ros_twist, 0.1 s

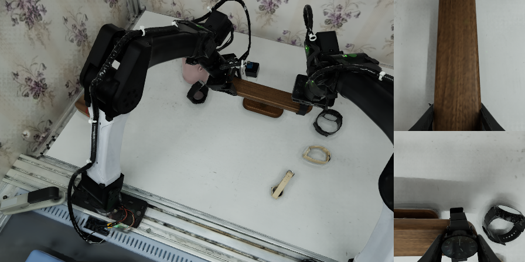R 435 -119 101, 43 -1 -91, 4 -100 3, 41. L 429 83 81, 20 -56 -80, -97 1 -24, 49. Camera -100 14 714, 47 17 -87, 33 -94 -1

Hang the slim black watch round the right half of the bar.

right_twist: {linear: {x: -0.001, y: 0.074, z: 0.000}, angular: {x: 0.03, y: 0.00, z: 0.00}}
right_gripper: {position: 0.035}
left_twist: {linear: {x: 0.000, y: 0.000, z: 0.000}, angular: {x: 0.00, y: 0.00, z: 0.00}}
left_gripper: {position: 0.044}
